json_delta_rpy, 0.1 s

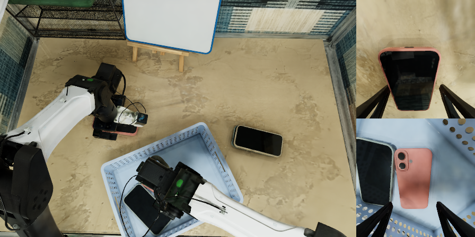R 175 10 54, 5 10 -99, 87 -49 0, 89. L 382 214 24, -1 1 -100, -99 11 1, 93. Camera 150 -4 756, 32 1 -95, 3 -100 -1

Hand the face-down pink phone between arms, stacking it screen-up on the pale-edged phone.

{"right": {"position": {"x": 0.1, "y": 0.3, "z": -6.2}, "rotation": {"roll": 0.1, "pitch": -0.1, "yaw": 0.0}, "grip": 0.94}, "left": {"position": {"x": -2.8, "y": 1.6, "z": 12.6}, "rotation": {"roll": -0.3, "pitch": 0.0, "yaw": 0.6}, "grip": 1.00}}
